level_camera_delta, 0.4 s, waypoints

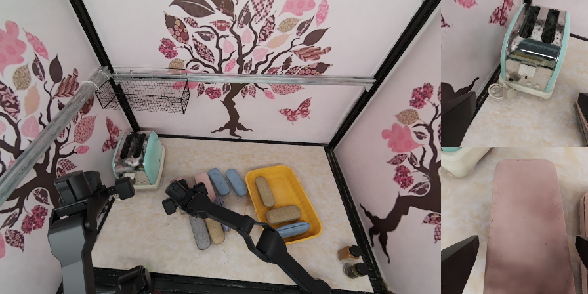R -172 812 400, -33 73 60, 87 -1 49, 83. L -376 568 307, -27 61 75, 94 0 34, 86. Camera 885, 0 77 64, 100 0 0

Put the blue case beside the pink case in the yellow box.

R500473500500500500501 L500500500500500500500
